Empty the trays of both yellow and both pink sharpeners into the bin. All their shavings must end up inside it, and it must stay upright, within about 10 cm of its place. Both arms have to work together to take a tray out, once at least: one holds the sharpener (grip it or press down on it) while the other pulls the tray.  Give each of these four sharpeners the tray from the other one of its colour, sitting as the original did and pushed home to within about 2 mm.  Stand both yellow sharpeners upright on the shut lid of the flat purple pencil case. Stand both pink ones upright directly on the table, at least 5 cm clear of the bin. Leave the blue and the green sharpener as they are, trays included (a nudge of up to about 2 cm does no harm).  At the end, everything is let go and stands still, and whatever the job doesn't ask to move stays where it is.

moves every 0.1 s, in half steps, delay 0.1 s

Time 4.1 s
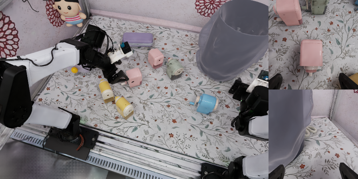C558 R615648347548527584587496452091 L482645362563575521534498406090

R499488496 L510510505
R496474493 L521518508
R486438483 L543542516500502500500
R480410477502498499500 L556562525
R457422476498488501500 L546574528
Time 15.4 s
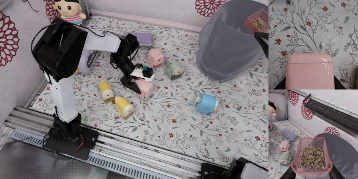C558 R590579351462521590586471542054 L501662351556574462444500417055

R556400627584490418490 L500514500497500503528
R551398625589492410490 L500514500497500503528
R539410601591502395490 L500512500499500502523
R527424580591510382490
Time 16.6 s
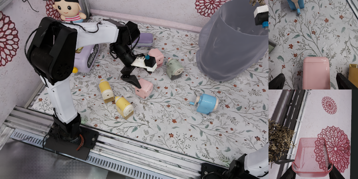C558 R604567388462477590466414463054 L503646353558574465447501415082

R503474516528512468490 L505462536493416504500
R500480513519508481490 L514484559495390506500
R500488513512506492490 L522492579499370504500
R502492514508504498490 L532486599506358500500
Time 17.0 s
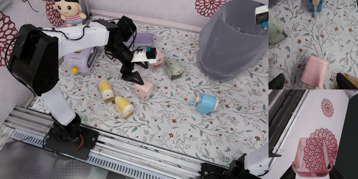C558 R604565388461472588450426454054 L503642354563576483481494402082

R502494512500502506490 L535480615510348497500
R501496510495500516490 L530476625513342496500
R497498497482496537490 L522474627515338493500
R496498487468492558490 L514476628515336493500
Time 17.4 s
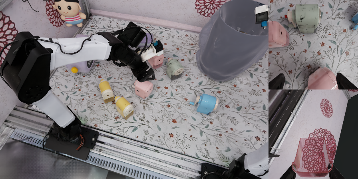C558 R603564388461472587451426454054 L510645363555581523544496410082

R491500469449486587490 L510474629515334493500
R485492452435482608490 L505468624519334494500
R481488443425478625490 L492468611518336497500
R482494441417474638490 L479476596517338501500
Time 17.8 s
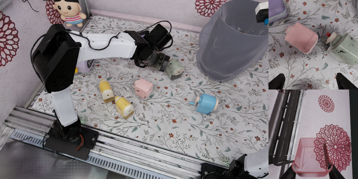C558 R602563384463478590484406470054 L519646378523581554593498462082

R482514441410474645490 L465482578514356504500
R482532443403472649490 L452488556511374509500
R473558420401484641490 L442488530510404514500
R461572399400492631490 L440484516509430516500
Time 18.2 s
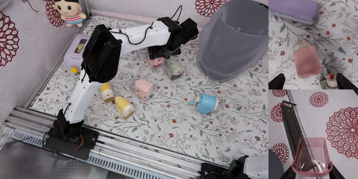C558 R599560375462488592545411507054 L526646393488580558596495527082

R444590373397502621490 L439482504508456519500
R438598360397508613490 L446480502507472517500
R460630368405512598490 L456480505509484514500
R480664381410514588490 L466482511510490512500
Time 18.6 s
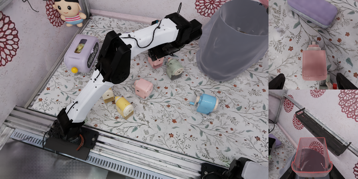C558 R592567356463508593581455536054 L522646393473581553588498547082

R514696408427514568490 L473482515510494512500
R528702429442514551490 L476482516510496512500
R539692444462510533490 L479484515509496510500
R542674454478508517490 L487488512508498506500
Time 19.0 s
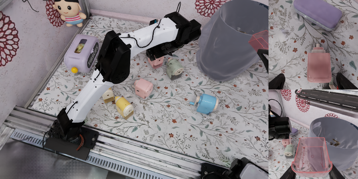C558 R596596341468529590594495535054 L519645393470579553587500549082

R546658459492504507490 L494494508506500505500
R548652464499502498490
R540640475503500495490
R531630484506496492490
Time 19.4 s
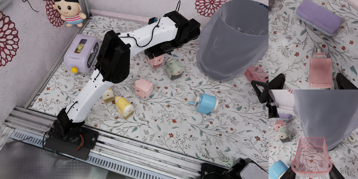C558 R605626333473538588596508526054 L518643395467576556586501550082

R517612493510494491490 L504504499
R510602499512492490490 L504504499
R505570503514494490490 L502504499
R502542508515494489490 L504502499
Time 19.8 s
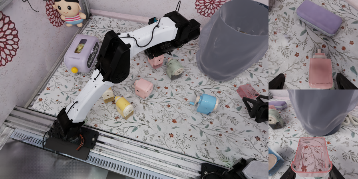C558 R608649331473541587596509526054 L518644395467576556586501550082

R502508508515494489490
R500494508512494492490
R497490503510494497490
R492494500505496503490
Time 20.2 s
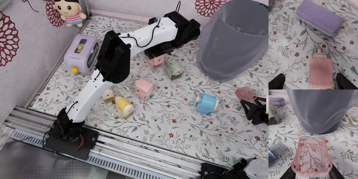C558 R609652332475538589596502527054 L518644395467576556586501550082

R489498499504496505490
R489498497502496506490
R491500497502496506490
R491504497500498506490
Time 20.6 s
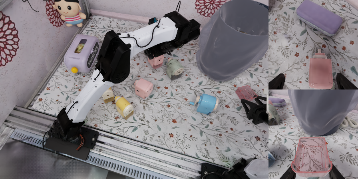C558 R609651332474537589596500528054 L518644395467576556586501550082

R493504496
R497504497
hold
hold
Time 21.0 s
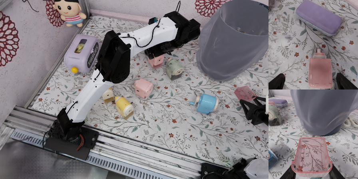C558 R608652332472536589596502529054 L518644395467576556587501550082

hold
L502510508
L505520515498502499500
L507544531495502497500
L508566548493502496500
L505576544494502495500
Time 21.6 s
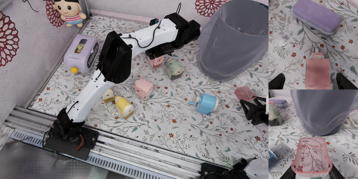C558 R608652332472536589596502529054 L519647397468577555587501549082

L504576532
L503558516
L506544506
L506526505
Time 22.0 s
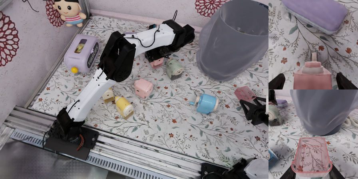C558 R608652332472536589596503529054 L519658401469578554587501548082

L502516501
L500510500498500499495
L495510497498500501495
L495510497496500501486
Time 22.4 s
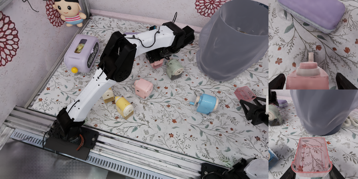C558 R608652332472536589596503529054 L520660402471578555588499548079

L495510497496498501489
L493506498497498503460
L493506498499498502462
L496504499500498500476
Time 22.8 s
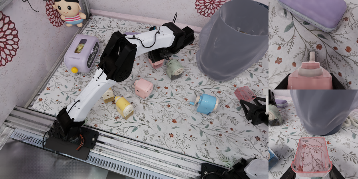C558 R608652332472536589596503529054 L520660402471579554588500548054

L496504499498498501476
L493488498498498501476
L493472496
L473454475
L455436455
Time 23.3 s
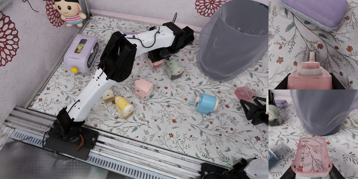C558 R608652332472536589596503529054 L520660401470579553588502548055

L432404429
L421370411505500496490
L430350415512500490490
L439350418513500488490
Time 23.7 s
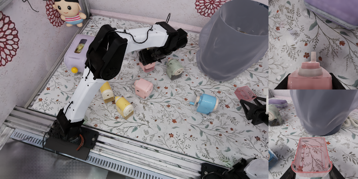C558 R608652332472536589596503529054 L507653390465580549587508548055

L454382439511500488490
L461418455508498493490
L475452474505498496490
L485468486506498498490
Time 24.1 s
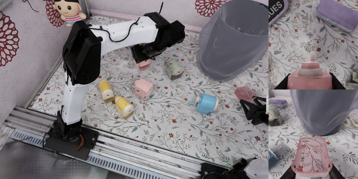C558 R608652332472536589596503529054 L501638381469580552588503548055

L491470492507498496490
L494468495507498496490
L494468495507498496490
L494466495506500494490
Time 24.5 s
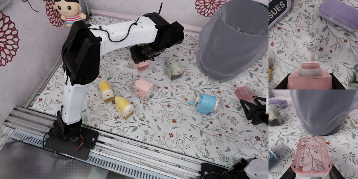C558 R608652332472536589596503529054 L500638380468580551587504548055

L497468497508500493490
L498472499507500496490
L500484500
hold
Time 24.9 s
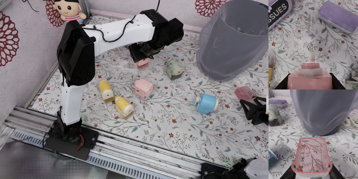C558 R608652332472536589596503529054 L499634380470580553587501549055

L499502504
L500502506
L502502506
L501502504
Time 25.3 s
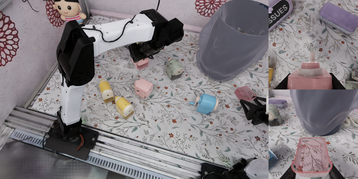C558 R608652332472536589596503528054 L499634380470579553587501549055

L503504503
L503504503
L503504503
L502504501
L502504501
L502504501
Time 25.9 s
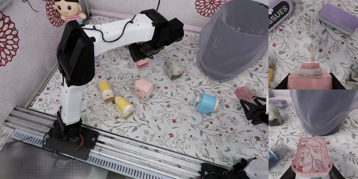C558 R608652332472536589596503528054 L499634380469579554587501549055

hold
hold
hold
L492502502499492498490
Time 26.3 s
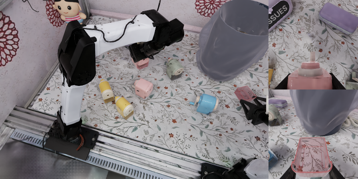C558 R608652332472536589596503528054 L499634380469579553587501549055

L485506505499486498490
L463520509500464500490
L441532514500444500490
L426550517498432501490
L419562514498426501490
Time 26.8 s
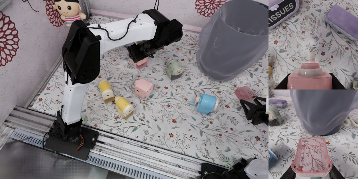C558 R608652332472536589596503528054 L496637383462579548578500562055

L436580503498444501490
L461594495500460500490
L479598486498478499490
L492598488497488497490
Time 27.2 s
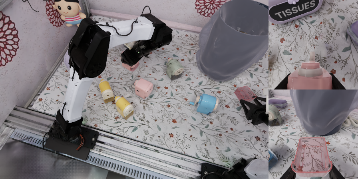C558 R608652332472536589596503528054 L486648386449577537559501581055

L497578490499494496490
L501560491498496494490
L501540491497496497490
L497528490495496497490
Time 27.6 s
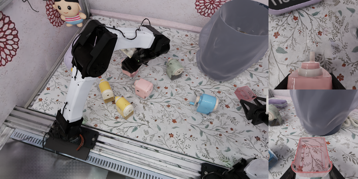C558 R608652332472536589596503528054 L486658386448577537557499582055

L494522487494498500490
L493516485494498500490
L490516482492498500490
L490516482492498502490
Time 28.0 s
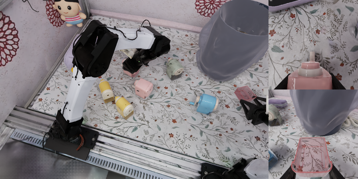C558 R608652332472536589596503528054 L487659387449578537557497582055

L491514484492498502529
L496508489494498500529
L495508489494498500524
L498506492
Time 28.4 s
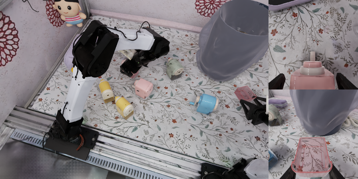C558 R608652332472536589596503528054 L486661385449578536556499583082

L498490494
L499474496
L498442501500508500500
L501414504502516499500
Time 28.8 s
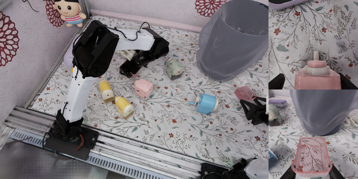C558 R608652332472536589596503528054 L485661384447578533556502583082

L505410509505542496500
L507414515507568496500
L503434518508600498500
L511454528510624499500
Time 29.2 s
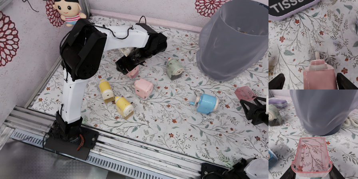C558 R608652332472536589596503528054 L483653382455580540570503572082

L522464537512640498500
L535464546513648494500
L547462550516654491500
L553456549519660488500
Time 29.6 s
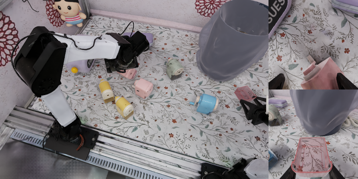C558 R608652332472536589596503528054 L478652379485583554598505520083

L557450543521666485500
L559444536524672482500
L559442528525674480500
L555444515525674478500
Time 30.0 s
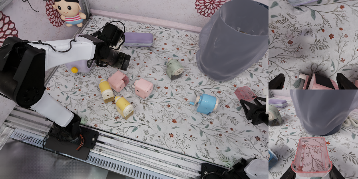C558 R608652332472536589596503528054 L477652381525585546590497456083

L554442511524674476500
L547444504521672475500
L538450493520670475500
L524456482515670474500
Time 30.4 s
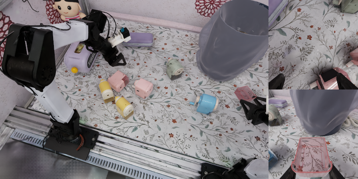C558 R608652332472536589596503528054 L478649385556582515537492408083

L515460474511656476500
L506464471507646475500
L500468466503616476500
L497470461500588479500
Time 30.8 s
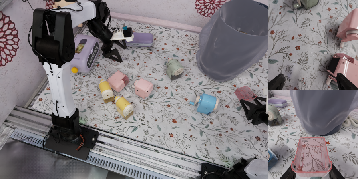C558 R608652332472536589596503528054 L479647388558579479472494404083

L496470459499554482500
L499470471502530485500
L504476484502516487500
L505480496503508489500
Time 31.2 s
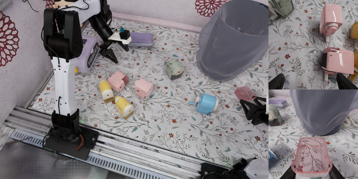C558 R608652332472536589596503528054 L478646384553575461447494416083

L507482502505506490500
L508484506505504490500
L508486506503502491500
L507490504502500493500
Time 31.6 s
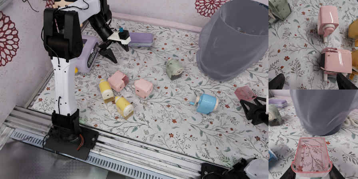C558 R608652332472536589596503528054 L478644384553575460444496417083

L505494503
hold
hold
hold
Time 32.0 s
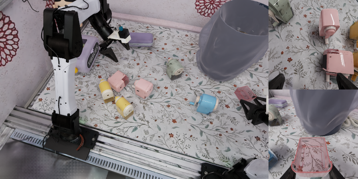C558 R608652332472536589596503528054 L479643384555574461444498417083

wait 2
L498502499499490502500
L497502497499482504500
L498502492501458510500
L498494492509436514500
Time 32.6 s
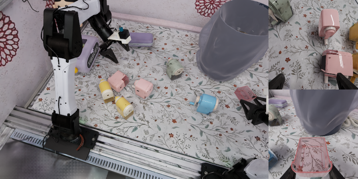C558 R608652332472536589596503528054 L478645383555573460447494415083

L501482498517406520490
L503478510523386526490
L502486520518370532490
L505494530514360533500
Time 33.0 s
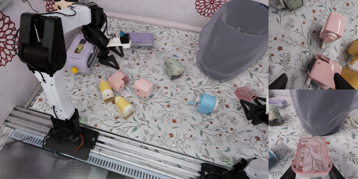C558 R608652332472536589596503528054 L477644374557580483486489402073

L500498535508352533500
L492498536503346530500
L485494532501342529500
L479492527499340525500
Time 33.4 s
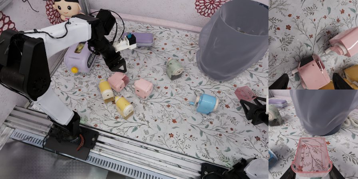C558 R608652332472536589596503528054 L480644369540591511547490412070

L474492518496338522500
L470488511493338519500
L472482511492338515500
L473486506489340512500
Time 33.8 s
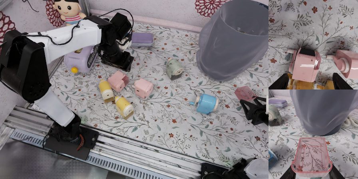C558 R608652332472536589596503528054 L481645368514597519593494464070

L474492496488342508500
L475494487487346504500
L476494484488362502500
L481492487492378500500
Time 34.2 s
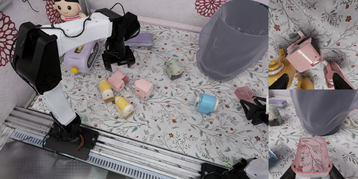C558 R608652332472536589596503528054 L480644367498599510594499534070

L488494493496406499500
L493494498500430500500
L494496506504454501500
L495496512507472502500
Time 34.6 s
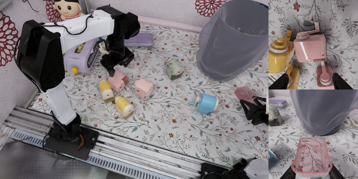C558 R608652332472536589596503528054 L478644365495600501571503570070

L496496516509484501500
L497496518511490503500
L497498518511492503500
L497498518511494503500
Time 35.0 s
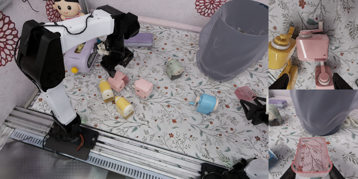C558 R608652332472536589596503528054 L478644364495600499566504575070

L497498518511496503500
L496498516509498503500
L498498513509500501500
L498498507
